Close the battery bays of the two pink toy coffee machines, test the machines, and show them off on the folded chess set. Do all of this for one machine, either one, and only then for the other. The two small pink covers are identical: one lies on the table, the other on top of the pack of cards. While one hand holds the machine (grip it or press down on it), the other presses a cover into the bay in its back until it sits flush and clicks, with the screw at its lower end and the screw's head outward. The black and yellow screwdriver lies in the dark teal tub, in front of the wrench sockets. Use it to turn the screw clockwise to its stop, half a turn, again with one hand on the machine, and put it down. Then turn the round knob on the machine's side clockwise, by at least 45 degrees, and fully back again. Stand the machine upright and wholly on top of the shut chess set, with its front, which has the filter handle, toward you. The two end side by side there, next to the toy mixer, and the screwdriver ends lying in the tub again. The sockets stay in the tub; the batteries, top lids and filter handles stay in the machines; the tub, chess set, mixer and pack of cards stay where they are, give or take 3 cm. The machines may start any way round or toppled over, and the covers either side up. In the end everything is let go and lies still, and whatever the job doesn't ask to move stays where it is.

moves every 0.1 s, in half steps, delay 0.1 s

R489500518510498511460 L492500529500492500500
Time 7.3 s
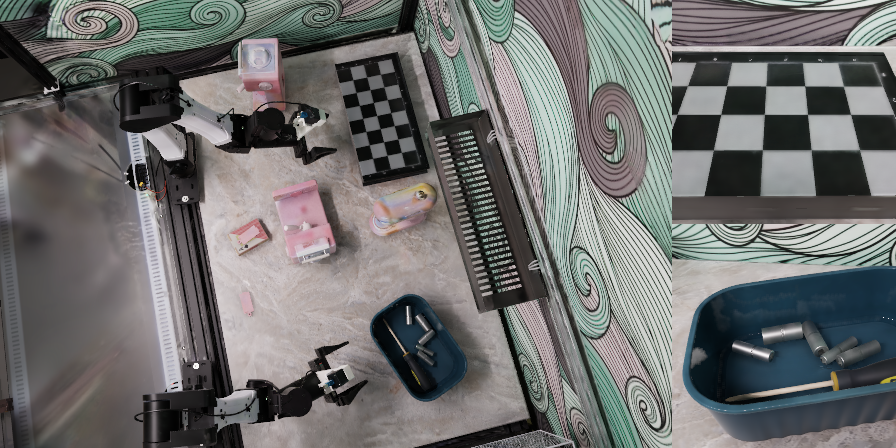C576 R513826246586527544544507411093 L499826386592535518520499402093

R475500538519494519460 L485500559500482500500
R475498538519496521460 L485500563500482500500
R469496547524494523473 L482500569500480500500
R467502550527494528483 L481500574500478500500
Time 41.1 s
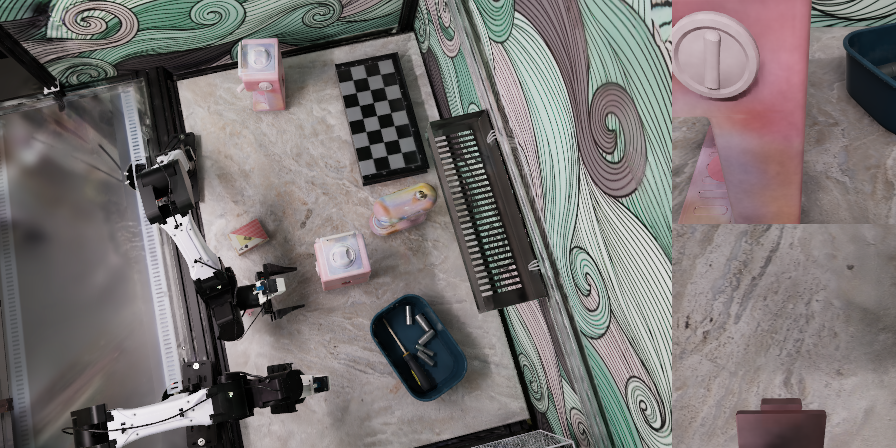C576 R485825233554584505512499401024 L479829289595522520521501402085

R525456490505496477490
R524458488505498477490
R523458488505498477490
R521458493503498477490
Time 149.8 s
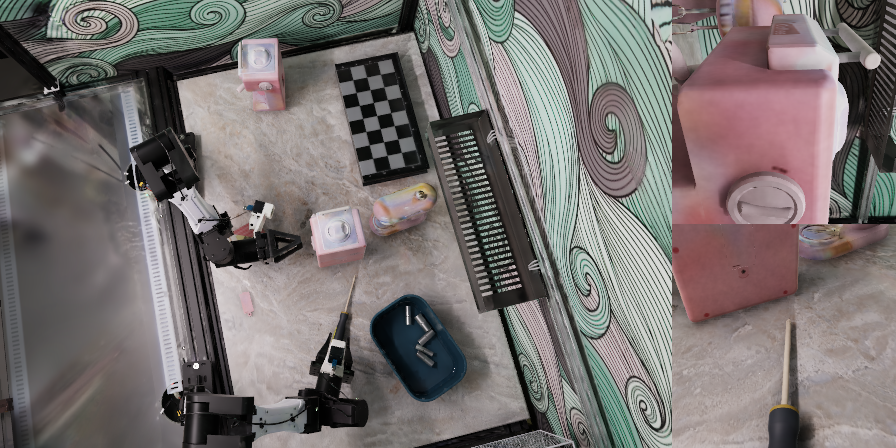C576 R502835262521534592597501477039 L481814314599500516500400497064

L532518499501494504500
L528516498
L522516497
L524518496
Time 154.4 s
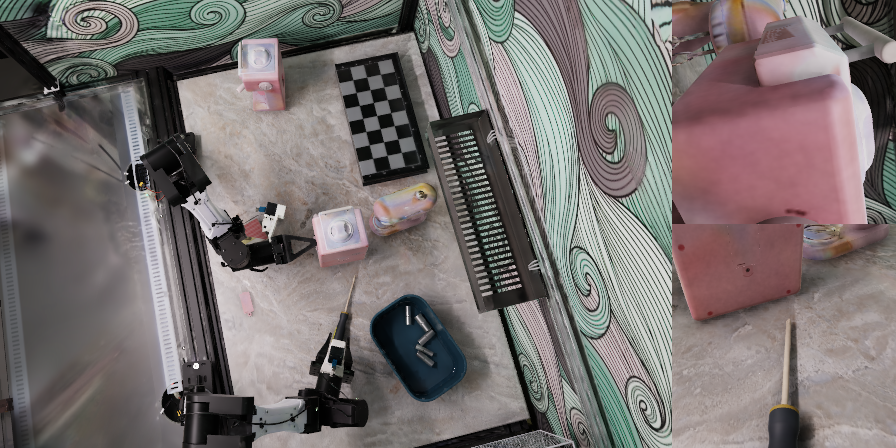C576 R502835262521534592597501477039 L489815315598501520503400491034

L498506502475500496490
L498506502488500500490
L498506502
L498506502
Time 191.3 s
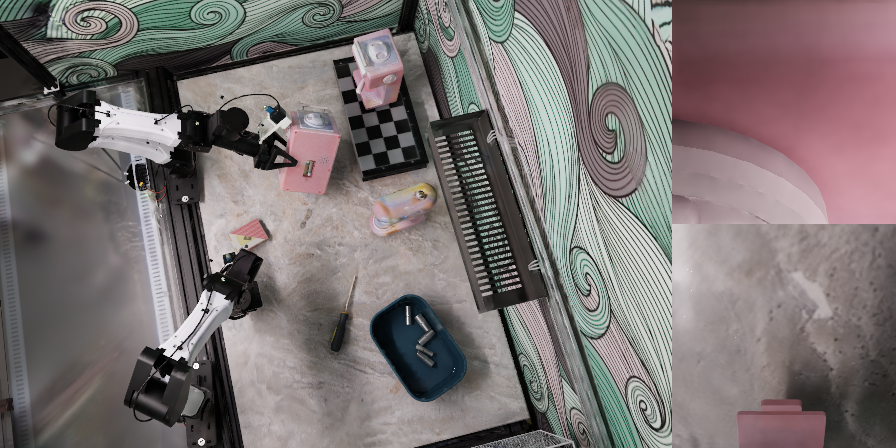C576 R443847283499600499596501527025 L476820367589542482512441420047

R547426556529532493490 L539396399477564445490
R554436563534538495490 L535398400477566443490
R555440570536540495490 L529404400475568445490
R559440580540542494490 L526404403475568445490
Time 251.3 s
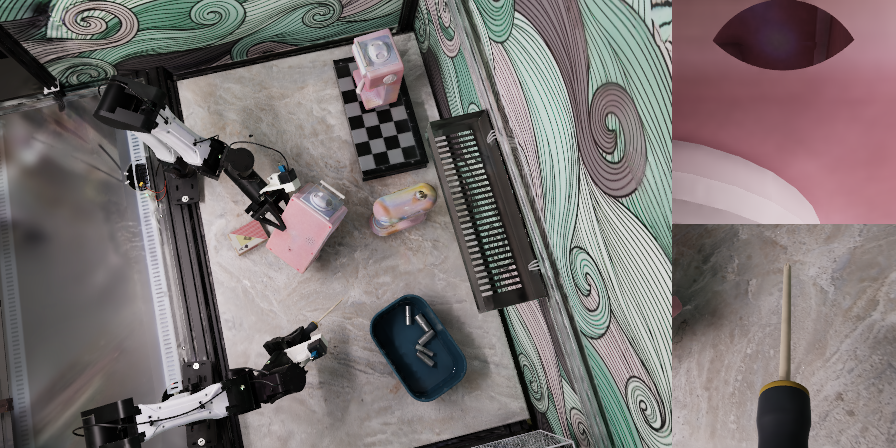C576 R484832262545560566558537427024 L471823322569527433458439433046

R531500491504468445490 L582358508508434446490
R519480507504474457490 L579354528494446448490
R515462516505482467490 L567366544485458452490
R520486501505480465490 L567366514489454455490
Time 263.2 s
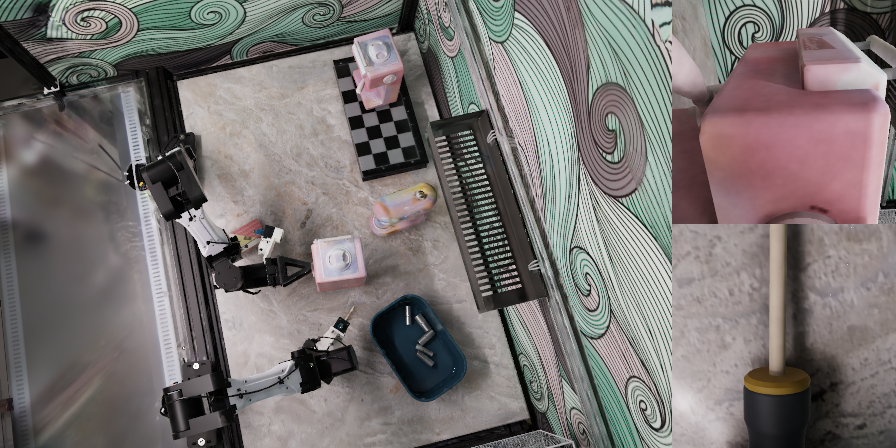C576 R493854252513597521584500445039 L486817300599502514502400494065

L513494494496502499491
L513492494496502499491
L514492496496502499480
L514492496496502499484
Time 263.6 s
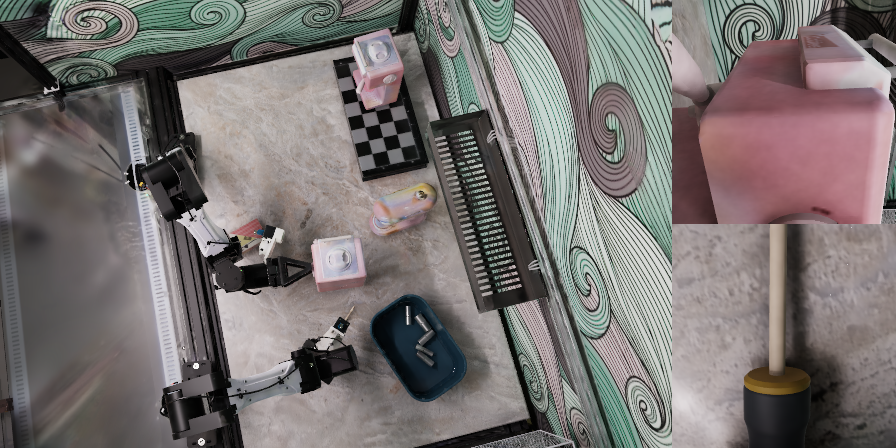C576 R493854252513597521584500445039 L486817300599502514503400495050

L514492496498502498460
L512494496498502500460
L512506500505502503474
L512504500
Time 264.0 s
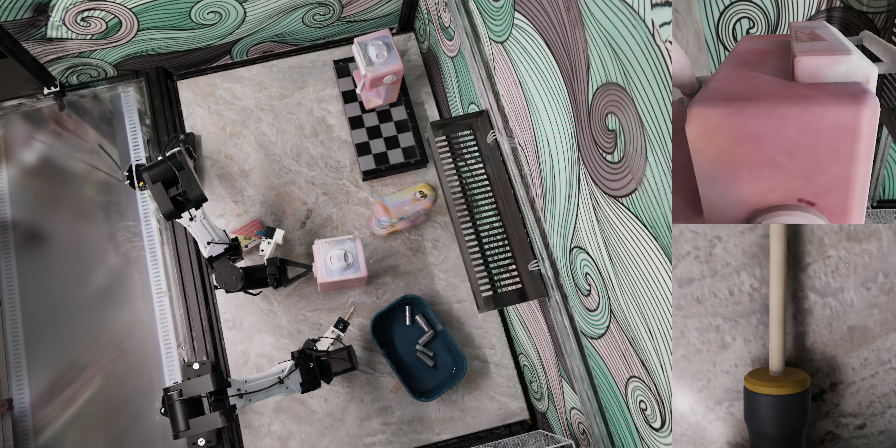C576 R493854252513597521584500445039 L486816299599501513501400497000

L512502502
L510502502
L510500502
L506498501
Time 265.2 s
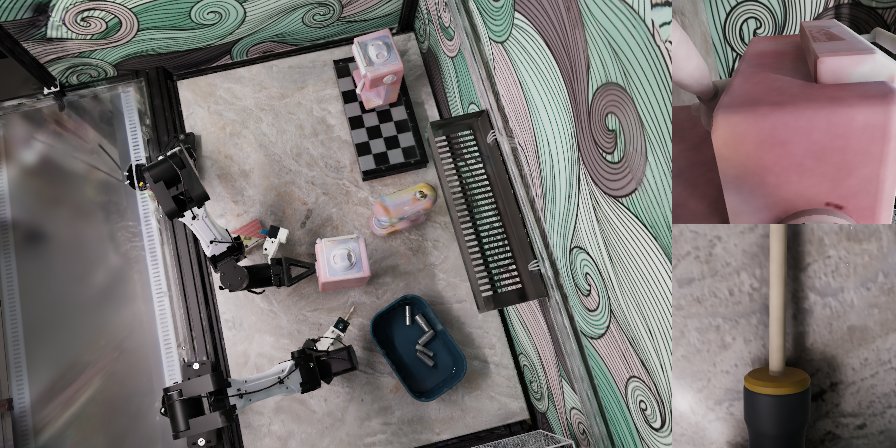C576 R493854252513597521584500445039 L488817299599503513503400494050

L495494497
L498494498
L497496496
L497498496
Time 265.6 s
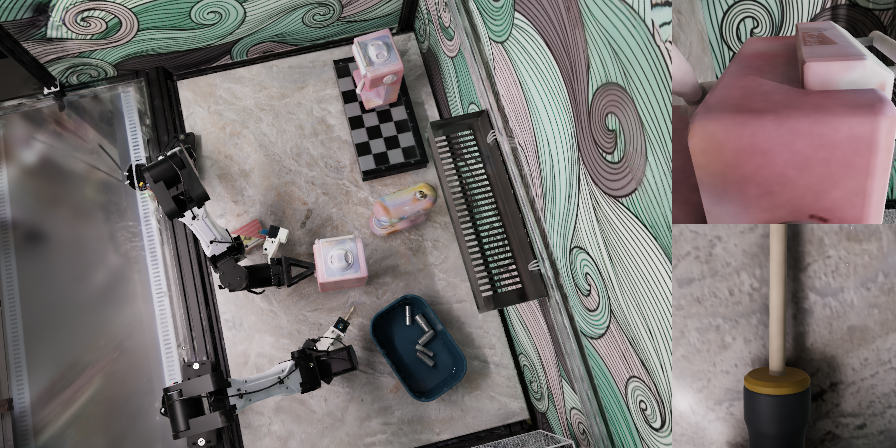C576 R493854252513597521584500445039 L488816299599502513502400496055

L497500496
L483500496
L471500494
L463500496
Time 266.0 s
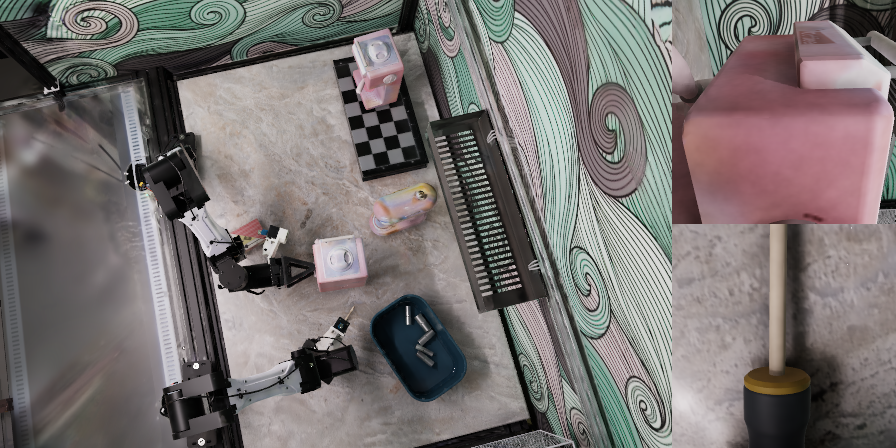C576 R493854252513597521584500445039 L487816298599501512502400497055

L470502503
L474502512504496501509
L478498514502494500509
L476496512502496500505
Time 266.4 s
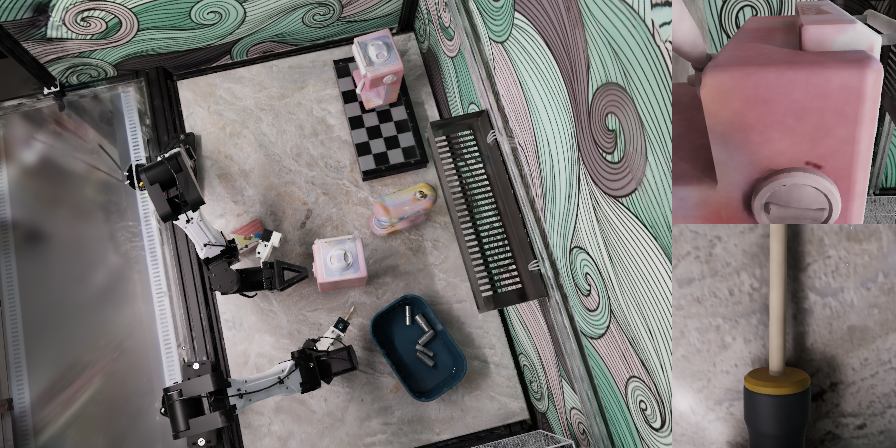C576 R493854252513597521584500445039 L483817297599501511502400496063

L475494508
L475494510
L476494512504496499500
L479492511
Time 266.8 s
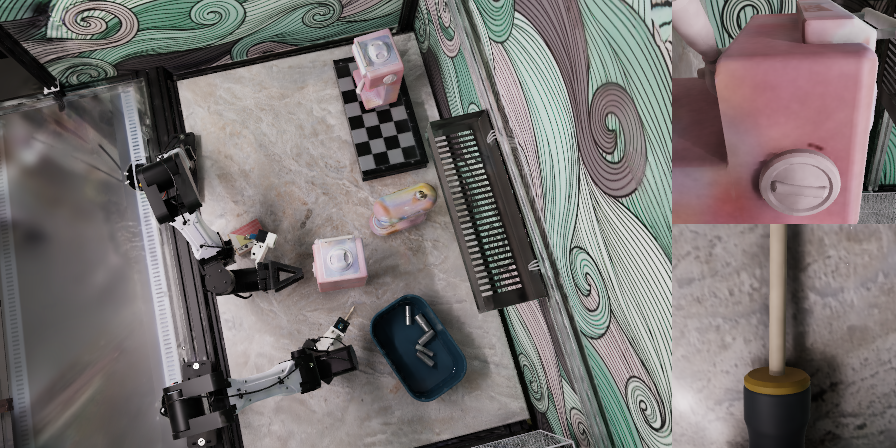C576 R493854252513597521584500445039 L480817296599501511501400496063

L486490512
L490492514
L492492513
L494494511
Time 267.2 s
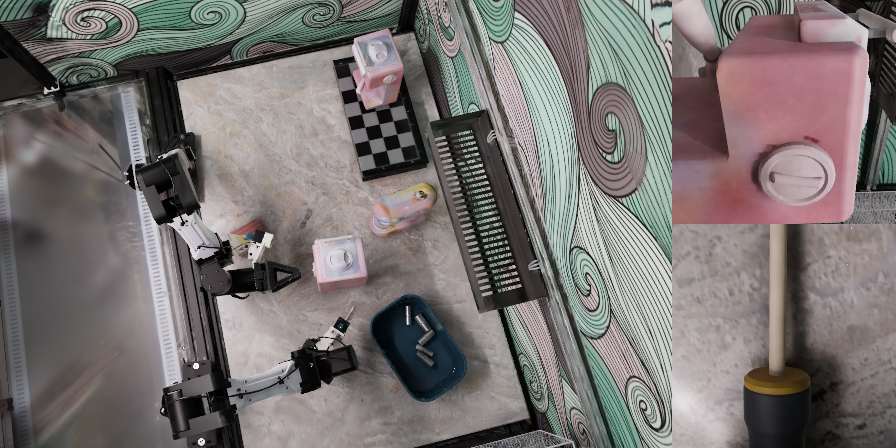C576 R493854252513597521584500445039 L479817297599500512501400496063

L494492511
L495492509
L495492507
L498496502
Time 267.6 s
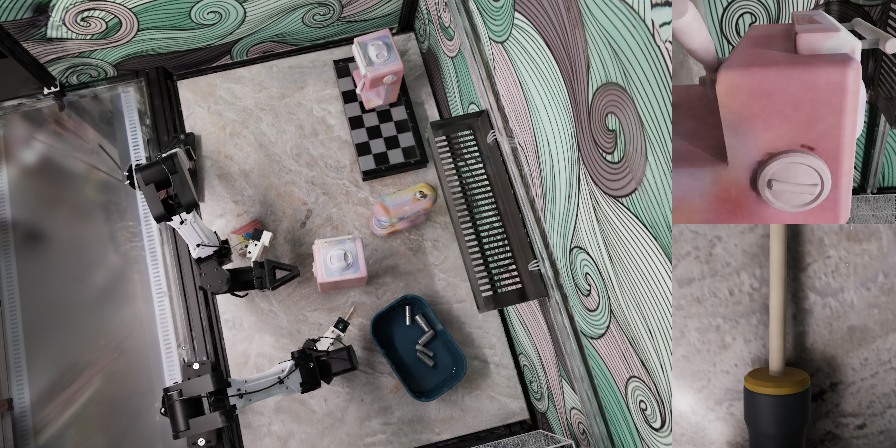C576 R493854252513597521584500445039 L478816298599500513501400496063

hold
hold
hold
hold
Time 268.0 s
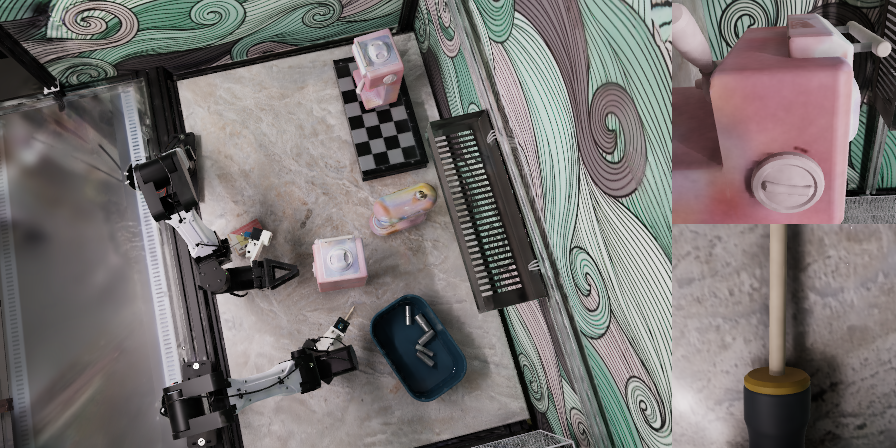C576 R493854252513597521584500445039 L478816298599500513501400495063

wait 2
L518500501
L533500503498498500500
L541500502
L538500498
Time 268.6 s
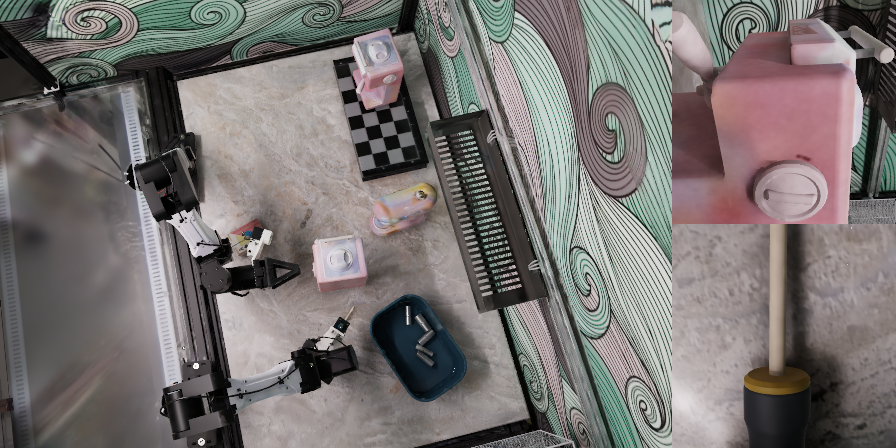C576 R493854252513597521584500445039 L481816300599501515501400495063

L533502493
L529506490
L529508490
L529510492
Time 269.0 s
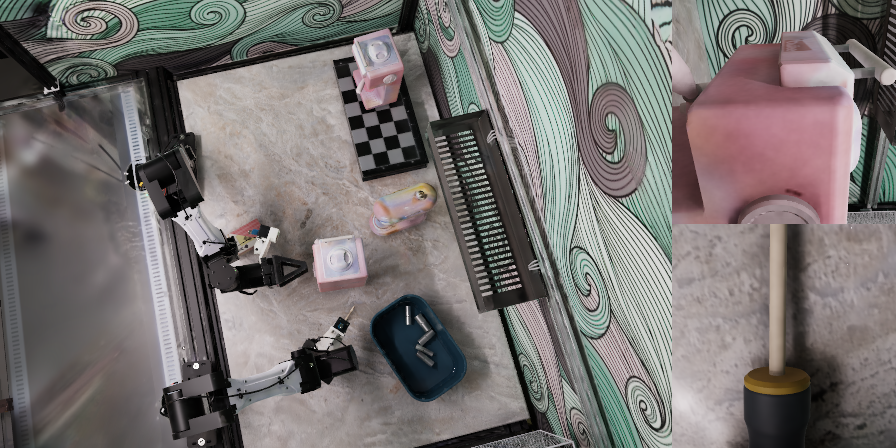C576 R493854252513597521584500445039 L484814300599500516501400496063

L529512490
L527516490
L523516490
L519516491
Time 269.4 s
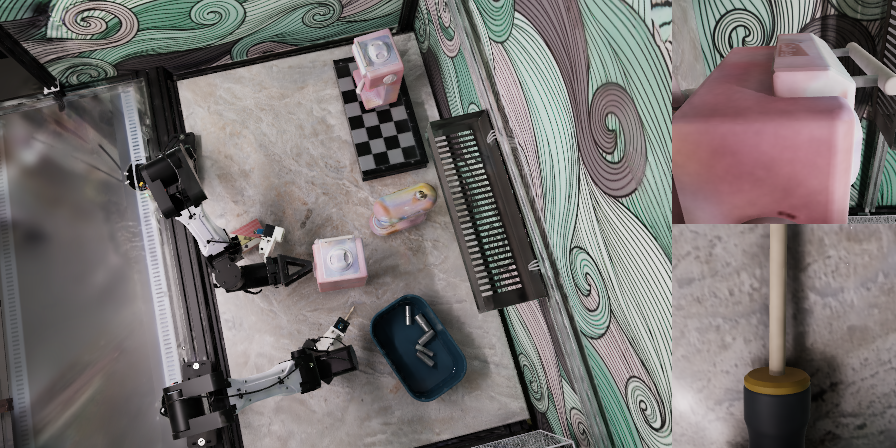C576 R493854252513597521584500445039 L487814300599500515501400497063

L515514490500504502493
L515514490500504502493
L515514490498502502479
L515512492498502500483
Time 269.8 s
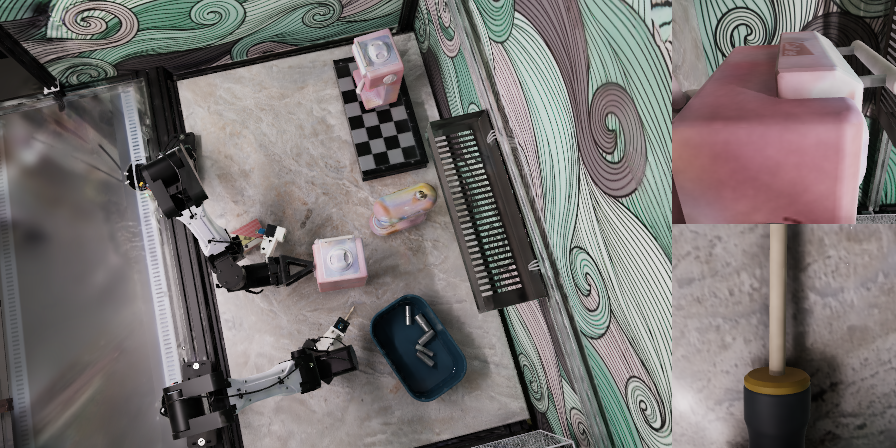C576 R493854252513597521584500445039 L488815300599501515501400496049

L511512492498502500460
L508510497498502500460
L506508499498502500467
L506508499498502500467
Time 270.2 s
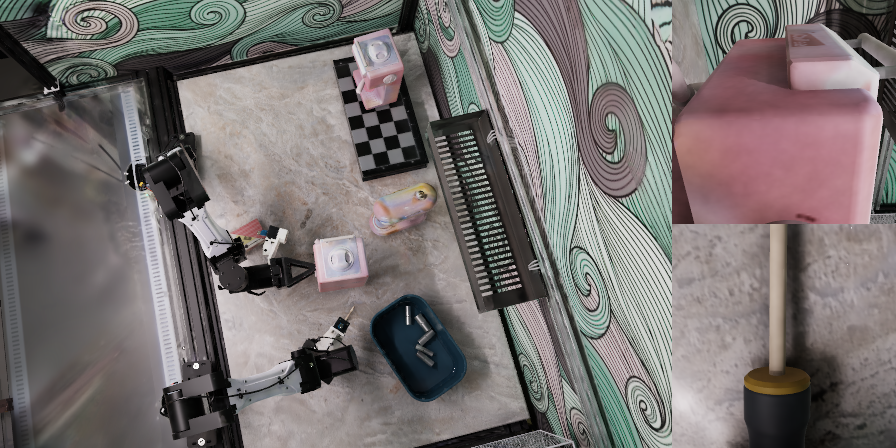C576 R493854252513597521584500445039 L488815299599501514501400496034

L506508499500502500467
L506508499
L506508499
L506506499
L506506499
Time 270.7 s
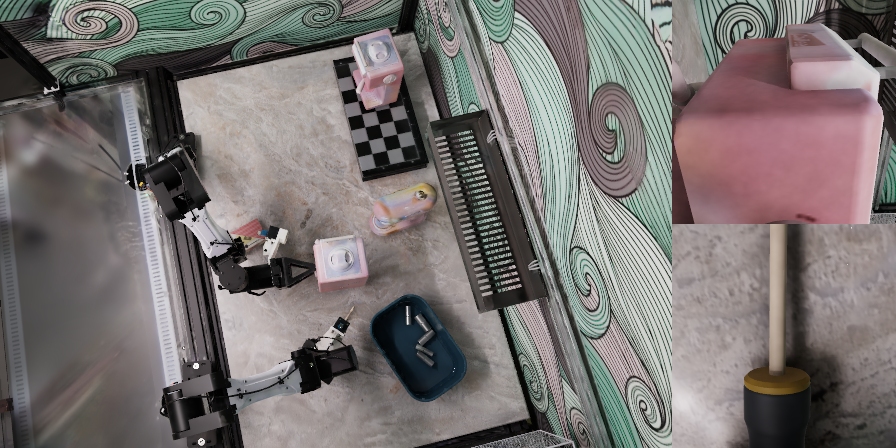C576 R493854252513597521584500445039 L488815299599500514501400496034

L506506499
L506506499
L504506499
L502506500
L502506500
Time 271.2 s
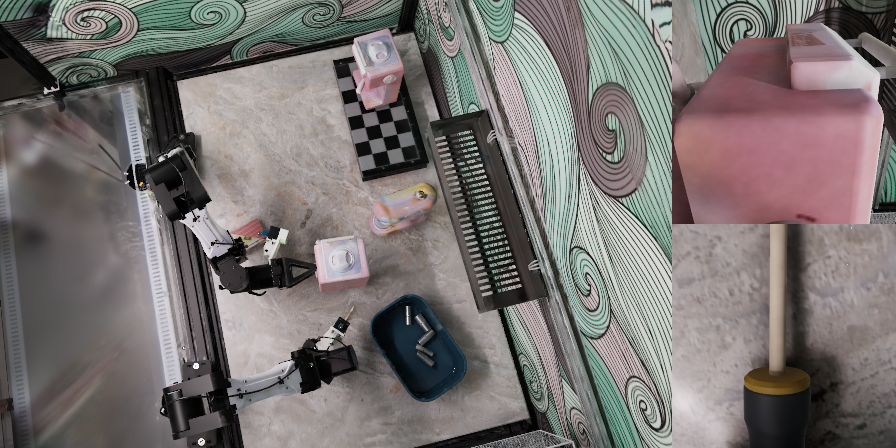C576 R493854252513597521584500445039 L489815299599500514501400496034

L502506500
L502506500533500507490
L502506500567500512490
L502506500597500515490
L500506500616500519490
L498508500626500519490
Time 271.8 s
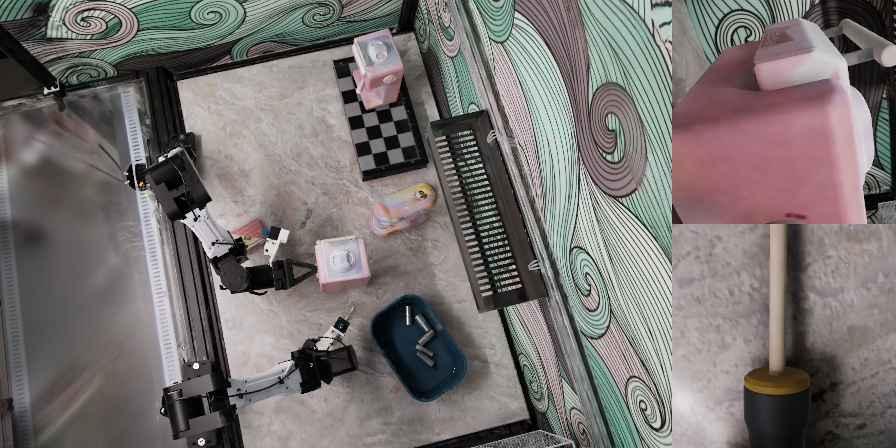C576 R493854252513597521584500445039 L489815299599500514505406466034

L498508502631500520490
L498508502633500522490
L498510502635500522490
L498510502602500517490
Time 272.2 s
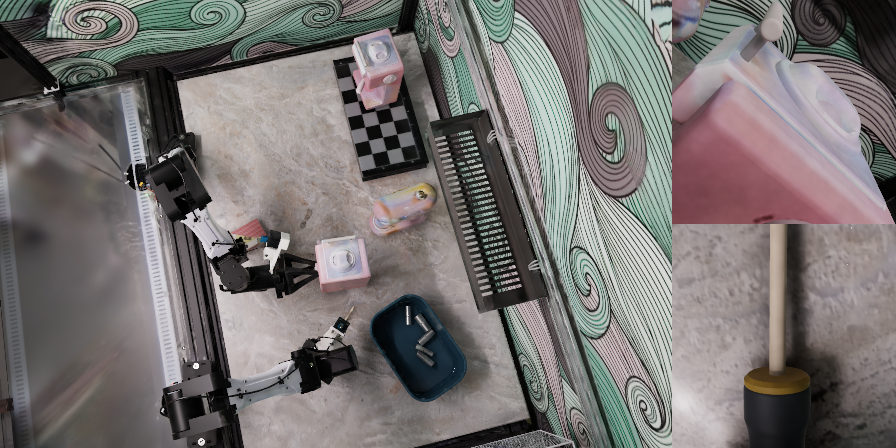C576 R493854252513597521584500445039 L490815298599500513511439422034

L499510504569500514490
L497510505542498510490
L497512505528498508490
L497510505486498502490
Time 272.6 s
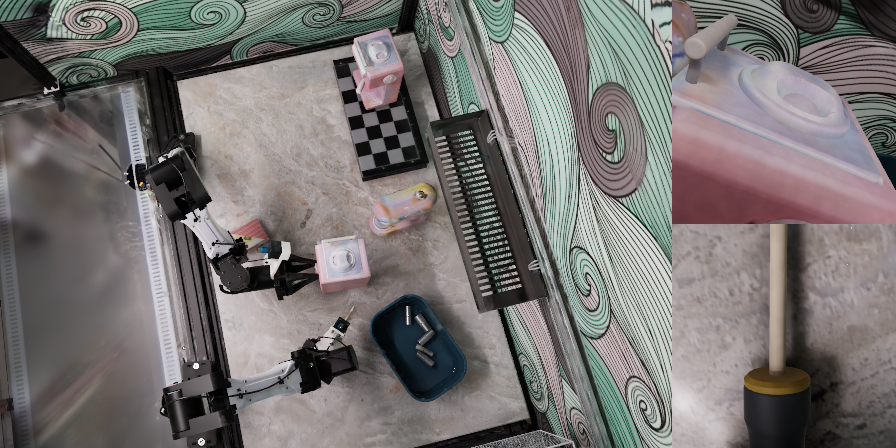C576 R493854252513597521584500445039 L490815297599500513512458410034

L497510505449498496490
L497510505416498491490
L497510505399498489490
L497512505391498488490
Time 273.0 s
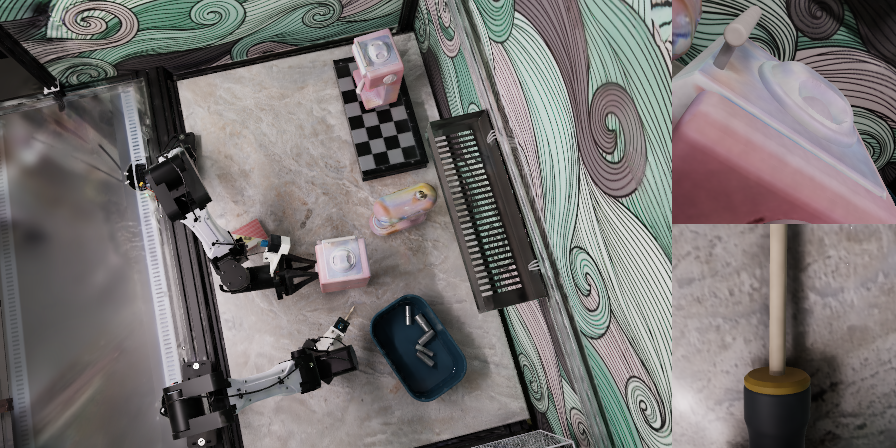C576 R493854252513597521584500445039 L490815298599500513510430429034

L497510505385498487490
L497510505382498486490
L497510505382498486490
L496508503416498491490
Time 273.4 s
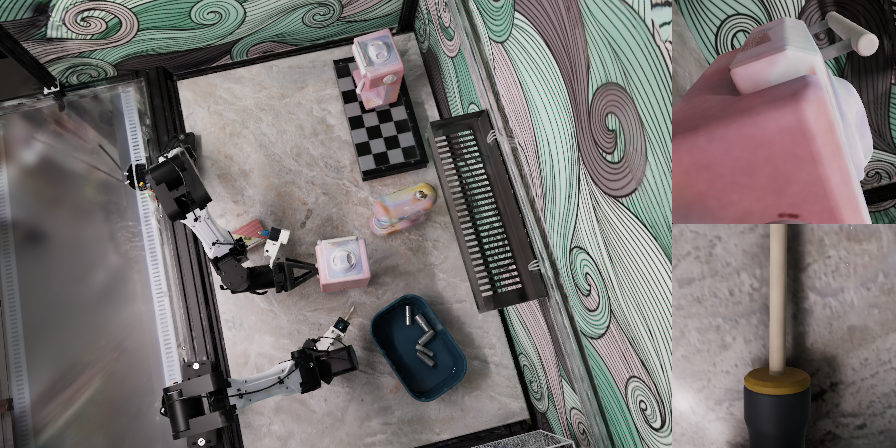C576 R493854252513597521584500445039 L490815299599500513503402480034

L496508503449498496490
L494506503478500499490
L494506501490500500490
L494508501492500501490
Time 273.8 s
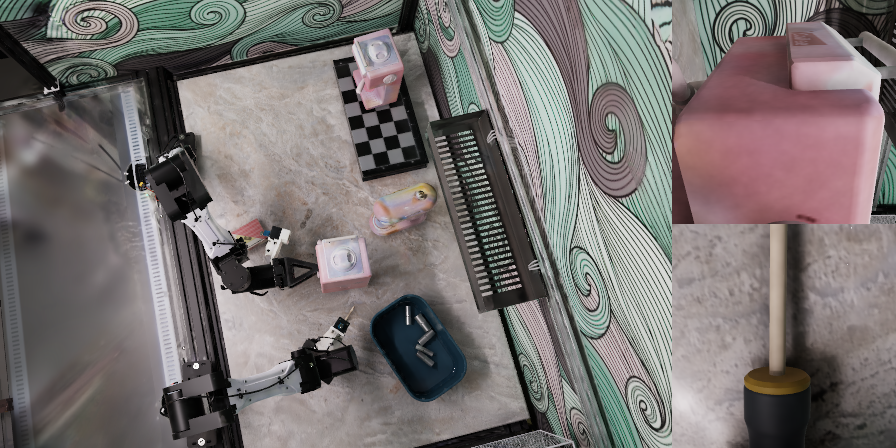C576 R493854252513597521584500445039 L490815299599500514501400498034

L494506501492500501490
L494506501492500501490
L494508501492500501490
R500470500491498505500 L494508501492500501522
R502440500483498511500 L494508501492502501522
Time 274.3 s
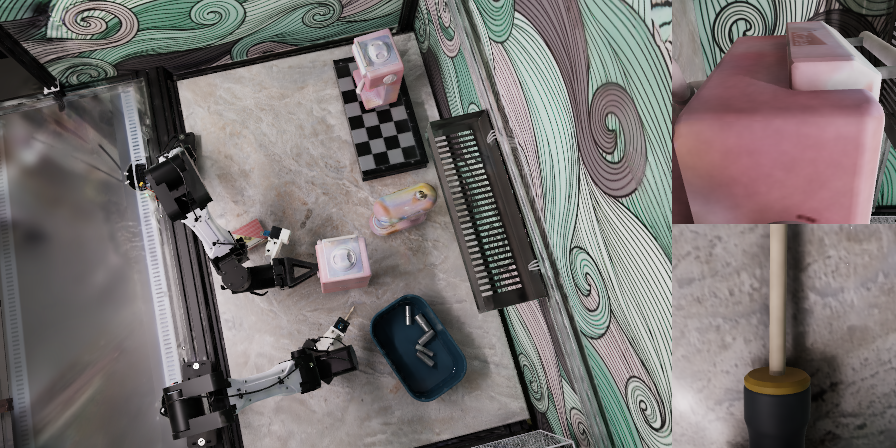C576 R493854252513597521584501445039 L490815299599500514500400499035

R506418499478496514500 L494506501494500501520
R512412486470502513500 L492502503
R506420471462508516500 L493502505
R497442464462510518500 L493500505
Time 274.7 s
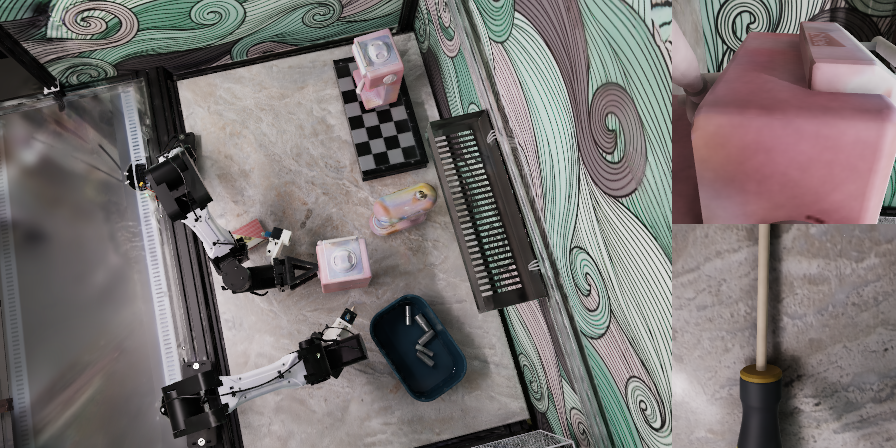C576 R498840254512598514585497447039 L490816299599501513501400504055

R474496474456508519500 L472500500
R451544483451506522500 L451498495
R453550487460504518500 L441486499507506503472
R473536482472506512500 L440472505509514507472
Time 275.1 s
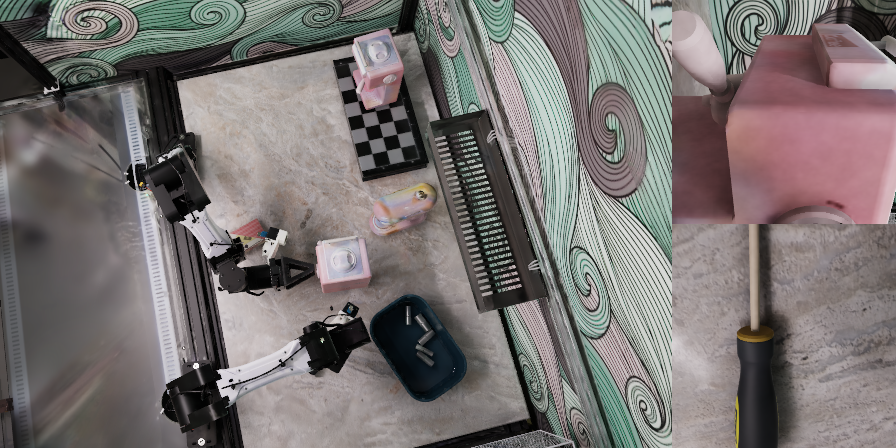C576 R494838255505600495585493448039 L485820298599503511503400498043

R490518475483508505500 L458454519510522513485
R499512478488506502500 L472442518508530515500
R499512482490504503500 L482452515513536518500
R498512484492504503500 L488466514519540521500
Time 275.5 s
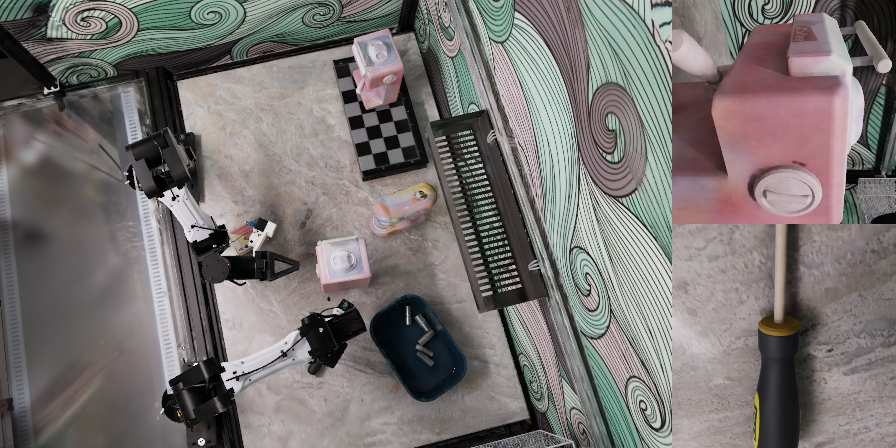C576 R493839254504599491585492447039 L479813301600509501509401493028

R498512486493504505500 L492474513524542523500
R498508490494502503500 L494472511526546522500
R497504494 L498468510527548520500
L502468512527550520500
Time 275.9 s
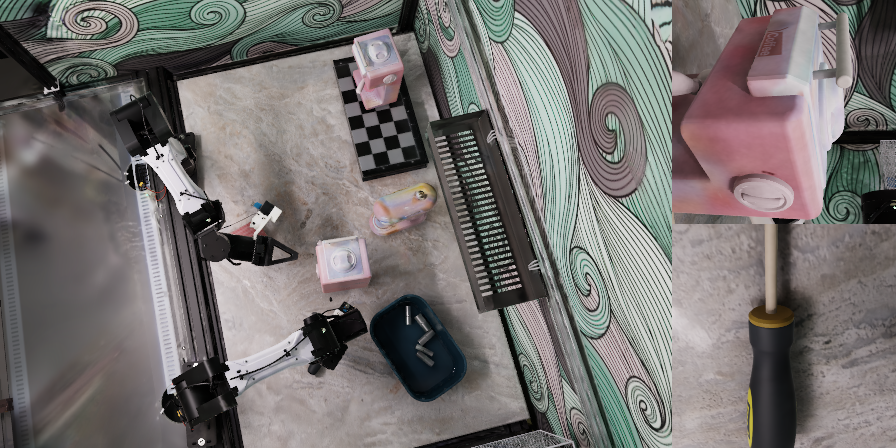C576 R493840252502599487584491446039 L479807306596522483518404481028

L506468511529552518500
L507466509529556516500
L511454504526558514500
L514440498524560511500
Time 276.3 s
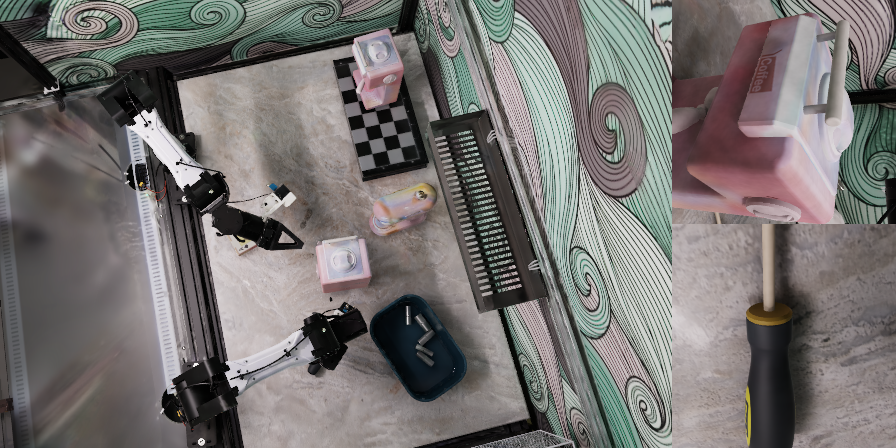C576 R493840251502599487584491446039 L482806312587537468525410464028

L514432498524560509500
L512434500523562507500
L511440506524562509500
L511444508522560511500
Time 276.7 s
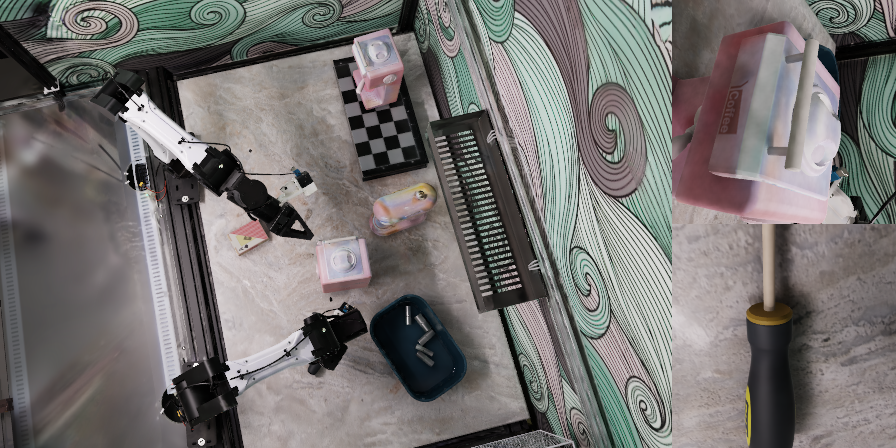C576 R493840251502599487584491446039 L487799316575548454523417450028

L513458508520558513500
L511474506518554513500
L507484507516546512500
L503482504511540508500
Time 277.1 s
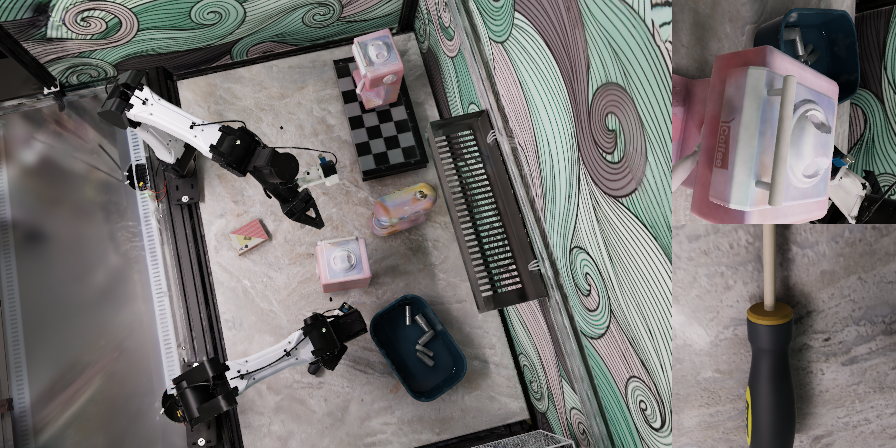C576 R493840251502599487584491446039 L493796321559560446521424438028

L502476500509534503500
L504472501506528499500
L506470501506524497500
L510470502503520495500
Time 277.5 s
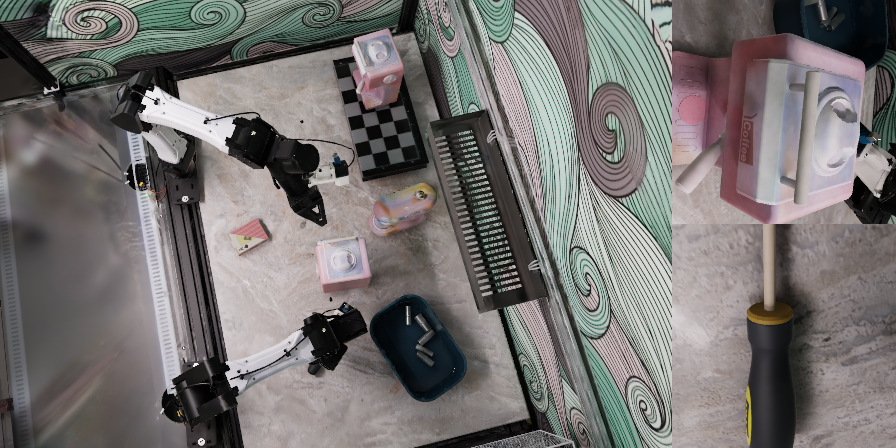C576 R493840251502599487584491446039 L493797322547567442519429433028

L514470502503518495500
L515470504503518495500
L512468500501514492500
L508468497498512490500
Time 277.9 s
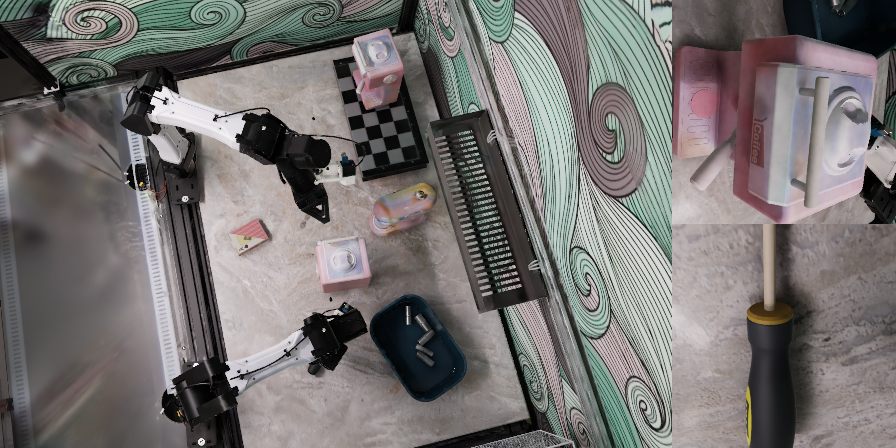C576 R493840251502599487584491446039 L495797324542570442519431430028

L503470493498510488500
L507468493498508486500
L511466494498506486500
L511464494498506484500
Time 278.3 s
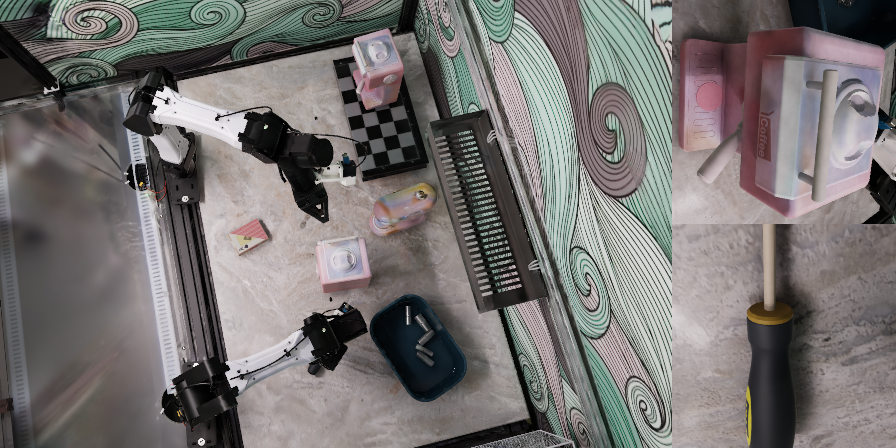C576 R493840251502599487584491446039 L494797324539571441518431429028

L511468494496504486500
L508478497497502490500
L506484497499502492500
L506486499499500494500
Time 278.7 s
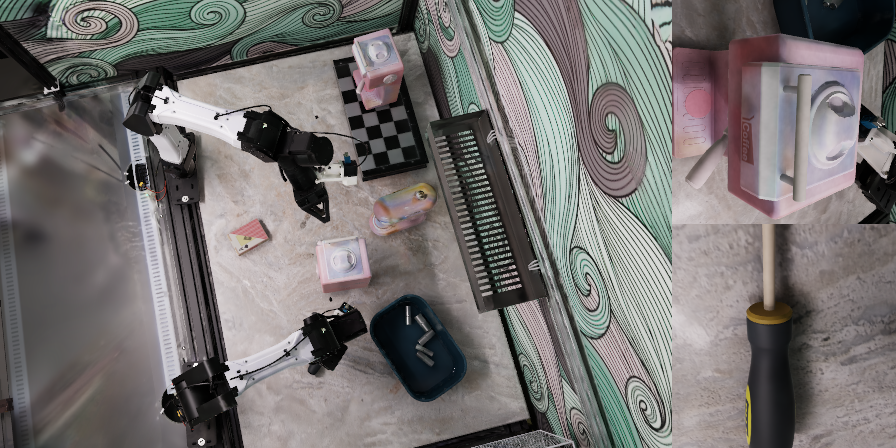C576 R493840251502599487584491446039 L495795323541569440514430430028

L504488499
L502492500
L500496500
hold
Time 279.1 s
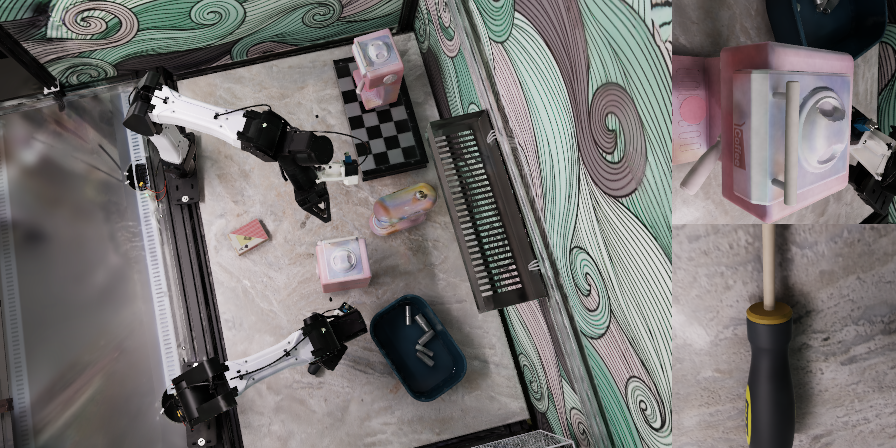C576 R493840251502599487584491446039 L495794323542568440512430430028

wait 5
R500520500500502500500 L514516484498500498500
R498540500502504502500 L527534467
R500536500 L528536469
R507540503 L529556465500500502500
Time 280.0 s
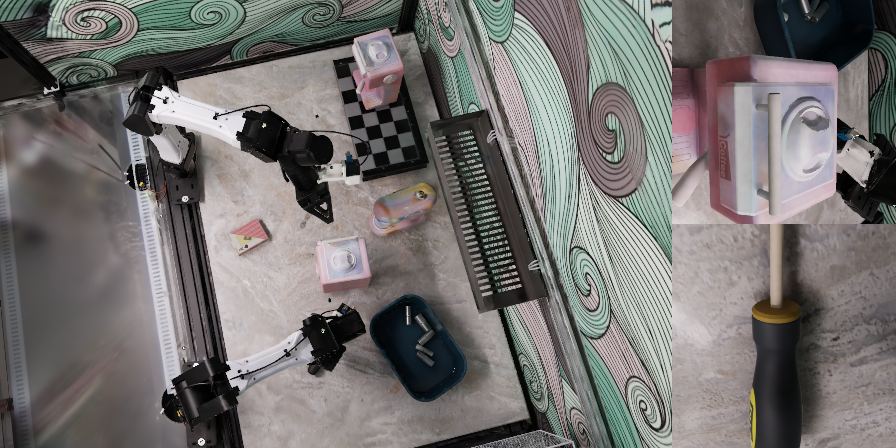C576 R491843251501599486584492446039 L498792320545564438508428431028

R513542504 L530566469
R509546505 L528566471
R509546503 L524568472501498508500
R507542503 L521566477503498508500
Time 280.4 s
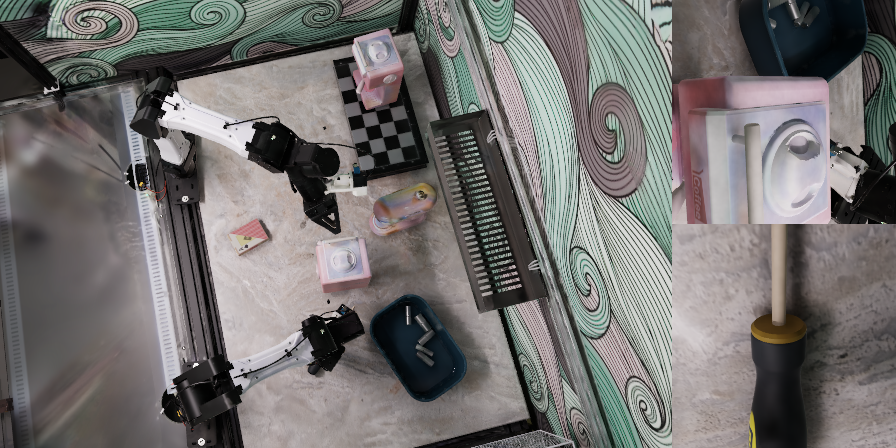C576 R492847251503599487584491446039 L502796316545563437507427432028

R507538503 L517562479503498508500
R507534503 L514560484503498508500
R507530503 L508554489503496510500
R504532501 L505550493503496510500
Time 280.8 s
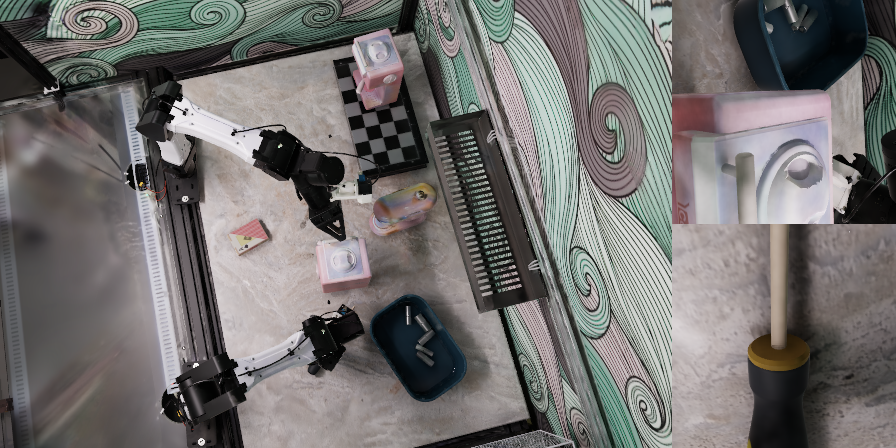C576 R492849251503599487584490446039 L504799313546562436506427432028

R502534500 L501548496505498509500
R500538500 L500548498505498509500
R502540500 L500550498506498511500
R502534502 L500550498506498511500
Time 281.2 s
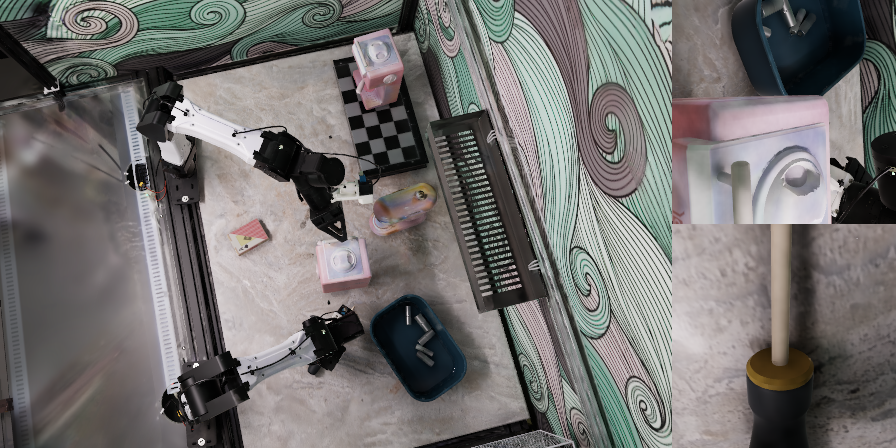C576 R492852251503599487584490446039 L505799313546562437507427432028

R502526502 L498546498504498512500
R502520502 L496530501503498508500
R502520502 L498508500
R502520500 L500496500
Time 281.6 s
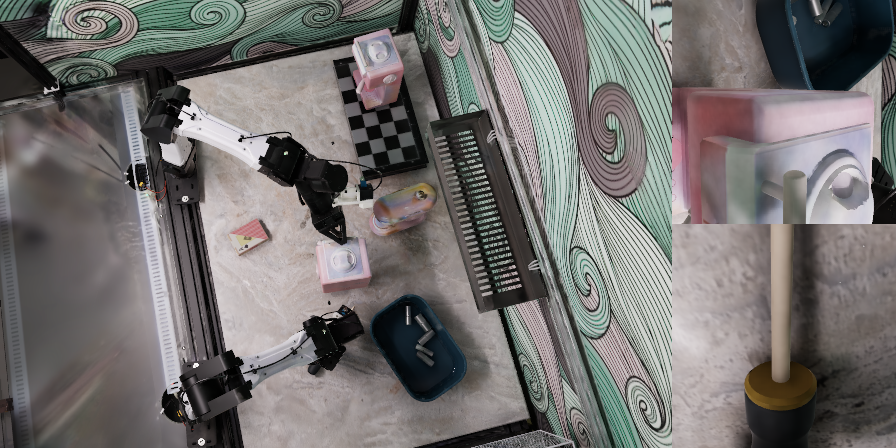C576 R492853251503599487584490446039 L504805313543566439511429431028

R500520500 L500494500
R500516500 L500494500
R500510500 L500494500
L502494500
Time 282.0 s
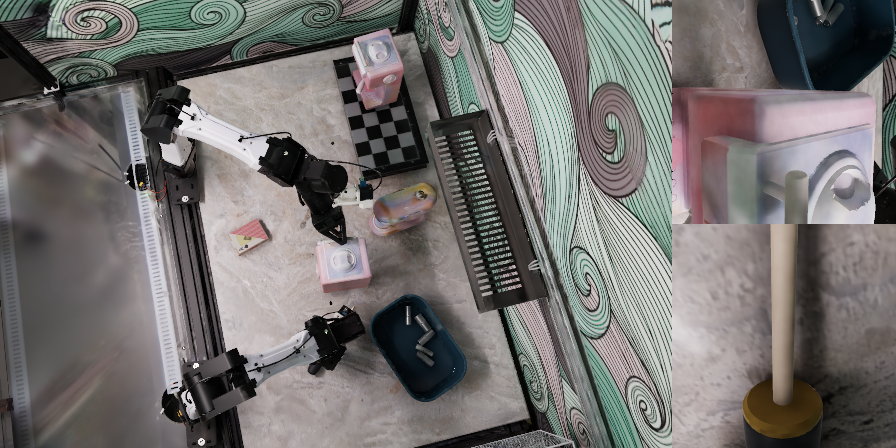C576 R492855251502599487583491445039 L504805313543566439511429431028

L500494500
L500494500
L500494500
L500496500
L502494500
L500496500
L500496500
L500496500
L500496500
L500496500
L500496500
L500496500
L500496500
L502496500
L500496500
L500496500
R500500500500498500460 L500496500
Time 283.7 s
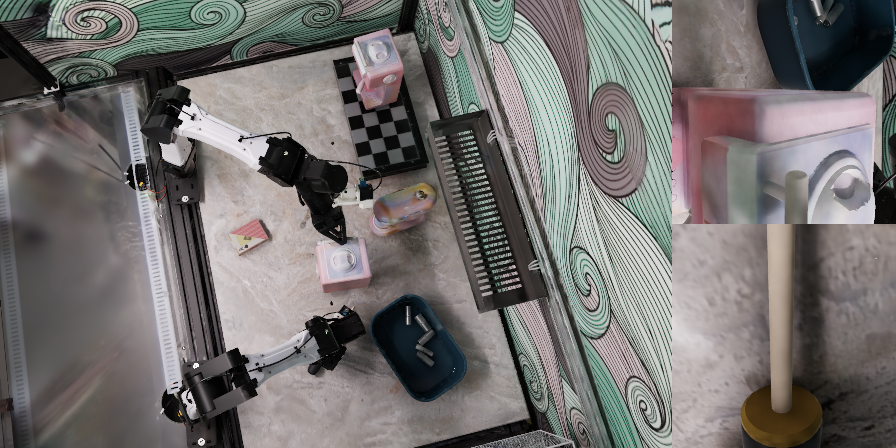C576 R492855251502599488583492445039 L504805313543566439511429431028

R500500500500498500460 L500496500
R500500500500498500476 L500496500
R500500500500500500476 L500496500
R500500500500500500476
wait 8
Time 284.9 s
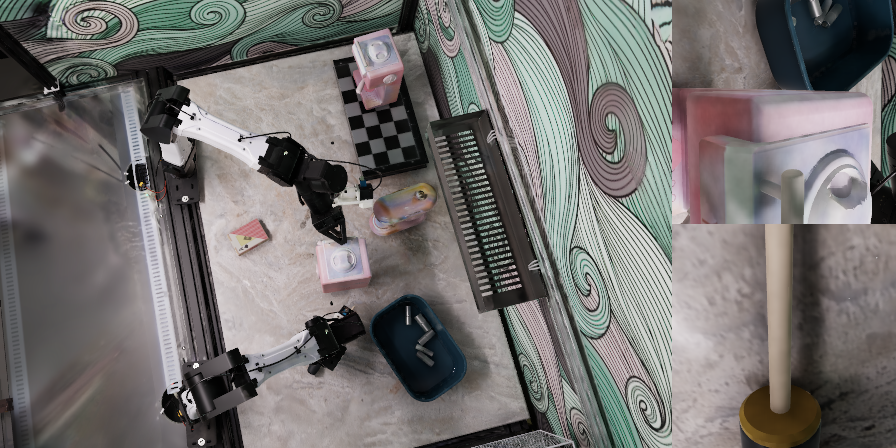C576 R492855251502599488583492445024 L504805313544566439511428431028

hold
R500476500
R500454500
R500430500
R507410503
R509376503501500494490
R504350501501500494490
